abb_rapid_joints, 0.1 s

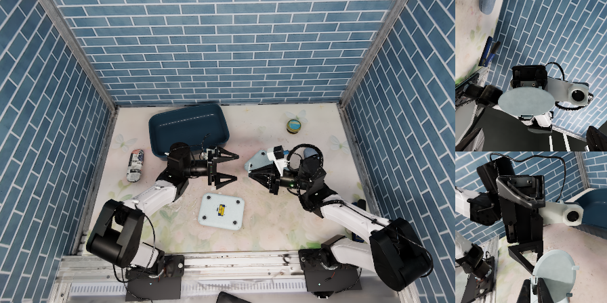R joints 26 70 28 36 -50 21, 245 -46 229, 24 97 -8, 87 -25 -43, 4. L joints -24 87 42 36 66 -106, 267 15 235, -1 -100 -7, 41 -7 91, 87. Camera -112 43 980, 51 -1 -86, -4 -100 -1
T_ROB_R: MoveAbsJ [25.7,69.8,27.7,35.6,-50.4,20.6], vmax, fine, tool0;
T_ROB_R: g_MoveTo 4.2;
T_ROB_L: MoveAbsJ [-24.5,86.7,42.4,35.5,65.5,-106.2], vmax, fine, tool0;
T_ROB_L: g_MoveTo 87.0;

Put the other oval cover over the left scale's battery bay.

T_ROB_R: MoveAbsJ [25.2,69.3,27.5,38.5,-51.3,20.9], vmax, fine, tool0;
T_ROB_R: g_MoveTo 0.5;
T_ROB_L: g_MoveTo 87.4;
